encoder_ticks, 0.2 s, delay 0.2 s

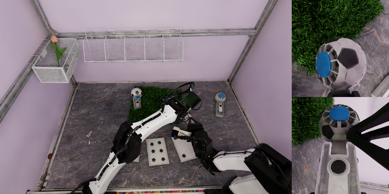R joints 37 82 15 52 34 -80, 333 -176 115, 98 3 -21, 21 -3 98, 47. L joints -54 135 128 -51 -22 -98, 393 -127 134, 58 -18 -79, 58 -59 56, 17. Camera -120 67 878, 64 -1 -77, -2 -100 -1
2469,2984,2221,2644,2431,1140,47,1429,3580,3505,1462,1800,937,17

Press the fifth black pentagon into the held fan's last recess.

2466,2984,2221,2644,2431,1140,1,1439,3593,3501,1480,1805,947,11
